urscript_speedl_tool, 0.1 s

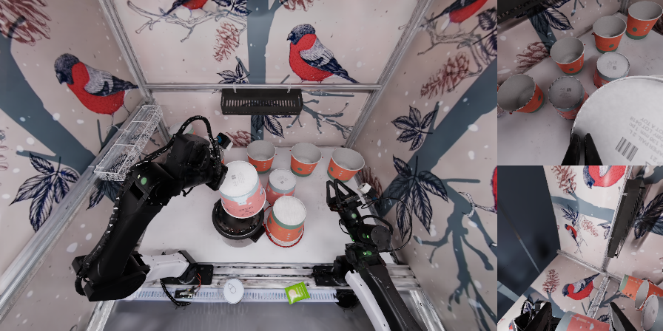R 286 511 362, -39 -46 80, 0 87 49, 50. L -81 448 376, 42 62 66, 79 10 -60, 3. Camera 849, 0 75 66, 100 0 0

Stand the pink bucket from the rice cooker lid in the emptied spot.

speedl(in_tool([-0.002, -0.004, 0.013, -0.03, 0.05, -0.01]), a=5) # right
rq_move(113) # right
speedl(in_tool([0.104, 0.053, 0.166, -0.43, 0.22, -0.98]), a=5) # left
rq_move(251) # left
